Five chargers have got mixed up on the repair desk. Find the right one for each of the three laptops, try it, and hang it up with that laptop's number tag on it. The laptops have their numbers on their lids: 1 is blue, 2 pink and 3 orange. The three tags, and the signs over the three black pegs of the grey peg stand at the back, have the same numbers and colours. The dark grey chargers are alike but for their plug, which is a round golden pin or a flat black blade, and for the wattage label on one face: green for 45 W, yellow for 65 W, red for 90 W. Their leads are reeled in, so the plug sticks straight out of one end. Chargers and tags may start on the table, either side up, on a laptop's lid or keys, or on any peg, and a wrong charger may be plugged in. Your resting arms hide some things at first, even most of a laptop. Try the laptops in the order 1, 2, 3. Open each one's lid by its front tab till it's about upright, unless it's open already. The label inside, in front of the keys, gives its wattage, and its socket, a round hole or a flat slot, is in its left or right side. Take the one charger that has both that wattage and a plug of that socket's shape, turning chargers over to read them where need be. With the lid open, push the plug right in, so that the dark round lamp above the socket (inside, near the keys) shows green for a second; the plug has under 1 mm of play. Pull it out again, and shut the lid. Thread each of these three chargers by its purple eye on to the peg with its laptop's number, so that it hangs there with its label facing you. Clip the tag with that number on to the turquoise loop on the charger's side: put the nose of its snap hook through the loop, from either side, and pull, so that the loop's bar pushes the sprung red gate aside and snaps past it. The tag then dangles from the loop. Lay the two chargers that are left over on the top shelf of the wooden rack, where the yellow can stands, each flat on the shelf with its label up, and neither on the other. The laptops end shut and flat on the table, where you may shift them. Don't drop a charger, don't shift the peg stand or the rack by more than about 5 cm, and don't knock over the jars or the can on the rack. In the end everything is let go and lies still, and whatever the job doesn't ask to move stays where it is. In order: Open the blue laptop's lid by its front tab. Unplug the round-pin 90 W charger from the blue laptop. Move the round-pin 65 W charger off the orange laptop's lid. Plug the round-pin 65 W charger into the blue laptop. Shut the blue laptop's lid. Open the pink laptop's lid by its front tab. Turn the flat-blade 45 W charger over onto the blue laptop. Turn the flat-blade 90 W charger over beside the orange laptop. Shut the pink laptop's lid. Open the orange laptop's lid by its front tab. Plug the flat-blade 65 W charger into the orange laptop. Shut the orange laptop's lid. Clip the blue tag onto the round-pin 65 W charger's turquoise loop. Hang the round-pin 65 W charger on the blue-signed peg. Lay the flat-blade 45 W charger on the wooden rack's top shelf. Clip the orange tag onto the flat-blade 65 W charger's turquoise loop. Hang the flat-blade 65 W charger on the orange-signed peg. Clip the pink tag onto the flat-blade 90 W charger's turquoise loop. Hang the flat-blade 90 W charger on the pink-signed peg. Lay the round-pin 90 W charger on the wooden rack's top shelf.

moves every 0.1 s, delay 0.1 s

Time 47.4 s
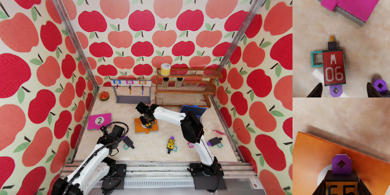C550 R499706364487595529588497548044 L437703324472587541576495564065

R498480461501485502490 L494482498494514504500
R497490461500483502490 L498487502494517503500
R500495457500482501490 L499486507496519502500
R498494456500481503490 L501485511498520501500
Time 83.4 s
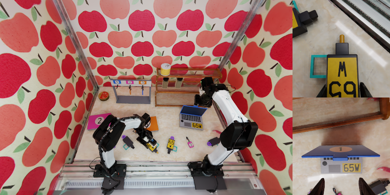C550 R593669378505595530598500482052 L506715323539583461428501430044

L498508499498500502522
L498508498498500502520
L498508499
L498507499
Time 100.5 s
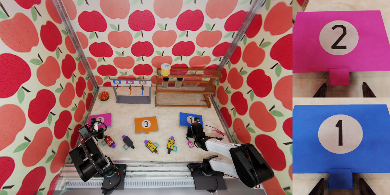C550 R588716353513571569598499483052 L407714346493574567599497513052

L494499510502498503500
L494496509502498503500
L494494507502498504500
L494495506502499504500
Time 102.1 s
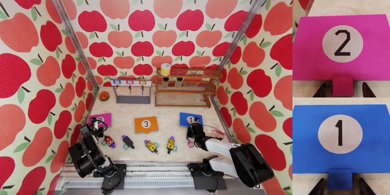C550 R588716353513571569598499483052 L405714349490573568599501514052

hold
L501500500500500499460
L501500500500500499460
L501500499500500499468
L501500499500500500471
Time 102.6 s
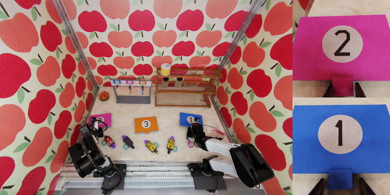C550 R588716353513571569598499483052 L405714349490573568599500514030

L501500499500500500470
L501500499500500500470
L501501499
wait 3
L500501499500502500490
L500501498500504500490
L501501498500508500490
L503501499500512500490
L505501500500514500490
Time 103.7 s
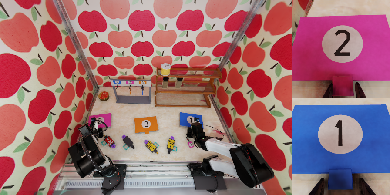C550 R588716353513571569598499483052 L405714349491573568599500513031

L507501501500516500490
L509501501500516500490
L510501501500517500490
L511501501500515500490
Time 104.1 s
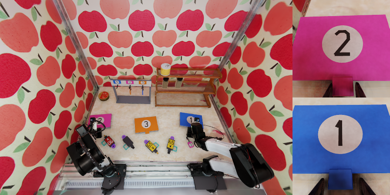C550 R588716353513571569598499483052 L404714349496573568600500505031

L511501501500513499490
L511501501501511499490
L510501500501509499490
L510501501501509499490
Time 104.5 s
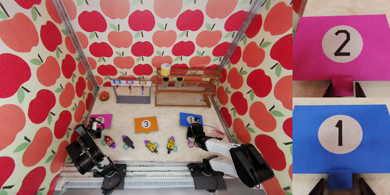C550 R588716353513571569598499483052 L404713349498573568600500502031

L511501501501509499490
L510501501501508499490
L509501500501506499490
L507501500501505499490
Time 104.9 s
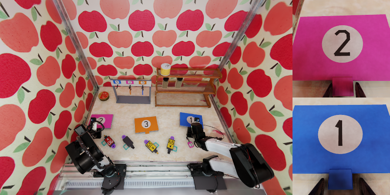C550 R588716353513571569598499483052 L405714349501573568600500498031

L505500500
L503500500
hold
hold
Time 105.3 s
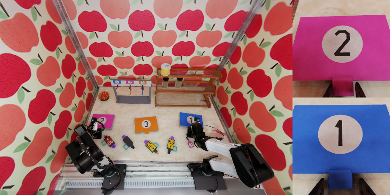C550 R588716353513571569598499483052 L406714349504573569600500494031

hold
hold
L500491501503499499507
L500482502505499499500
L500473504508499499500
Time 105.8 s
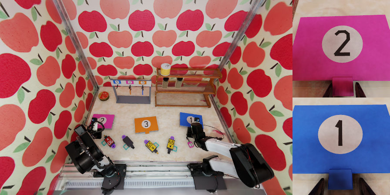C550 R588716353513571569598499483052 L406714349504573569600500493031

L500465507511499499500
L499460513513499500500
L498457517515499500500
L497455521516499500500
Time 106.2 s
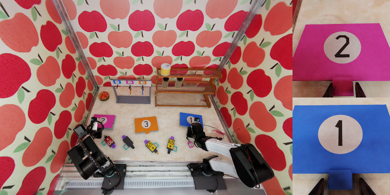C550 R588716353513571569598499483052 L408708349506570572600499493031

L495453524517499500500
L495450528518499500500
L495447532520499501500
L494445536521499502500
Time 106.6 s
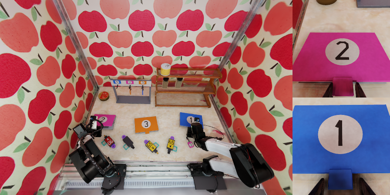C550 R588716353513571569598499483052 L409704351507566575600497494031

L493443539523499503500
L491447534521499504500
L489452528519499505500
L487458523516499505500
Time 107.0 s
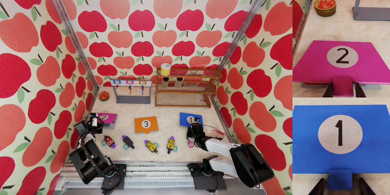C550 R588716353513571569598499483052 L411699356509560579600495493031

L487460521515499506500
L487461521515499506500
L487462520515499506500
L487465518514499507500
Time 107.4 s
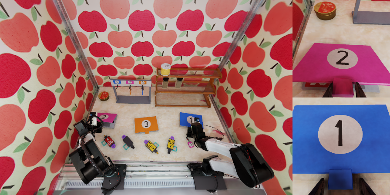C550 R588716353513571569598499483052 L410698357509558581600494493031

L488471514511498508500
L488477511509498508500
L489482508507498508500
L489486506506498507500
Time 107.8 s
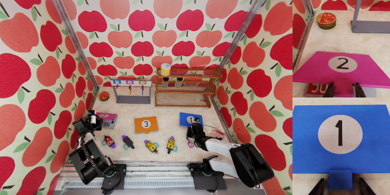C550 R588716353513571569598499483052 L410692360510553585600495492031

L491490504504498506500
L491493502503497505500
L492495501502497504500
L493498500500497503500
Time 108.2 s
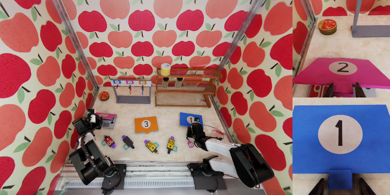C550 R588716353513571569598499483052 L409689362508549587600499491031

L494501499499497502500
L495503498498498501500
L496504498
L496504498
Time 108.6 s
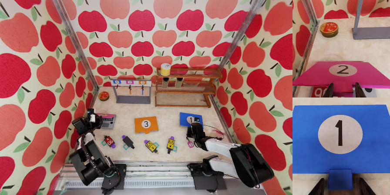C550 R588716353513571569598499483052 L409689362507548587600500492031

L497505498
L497505498
L498506497
L499506497
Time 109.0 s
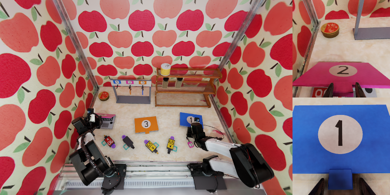C550 R588715353513571569598499483052 L408688362506548587600501492031

L500506497
L501506498
L501506498
L501506498
R498490494 L502501504491500499490
R496479487500499500500 L502496511484500499490
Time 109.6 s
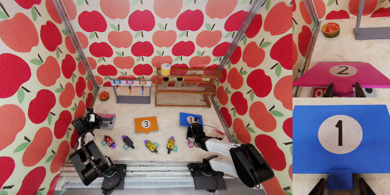C550 R588715353513571570598500482052 L407688362506549587600501492031

R496471481 L503494517479499500490
R498473475496500499500 L505494519477499500490
R503492476492501497500 L506496519476500500490
R506508479490501496500 L506497519476500500490
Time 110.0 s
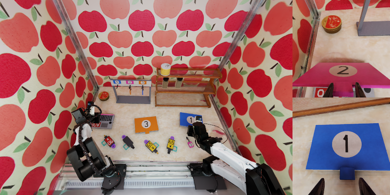C550 R585702351508565576599505485052 L406684368504565576600501494031

R507515484490502495500 L506498519476500500490
R505513488492501496500 L508499519476500500490
R503509492495501497500 L507502511483500499490
R503506495496500498500 L507503509484500499490
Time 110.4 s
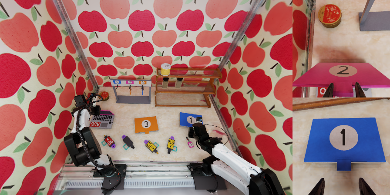C550 R587704347511569571599501484052 L406681376503582557600500493031

R502504496497500499500 L509504508485500499490
R501502498 L509503510484500499490
L508504505488500499490
L509505503489500499490
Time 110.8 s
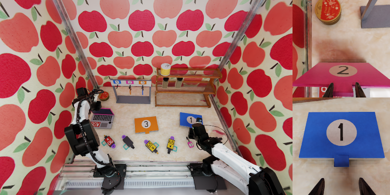C550 R587705346512571569599500483052 L406681380503588547600500493031

L510505503490500499490
L509505504489500499490
L509505504489500499490
L509505504488500499490
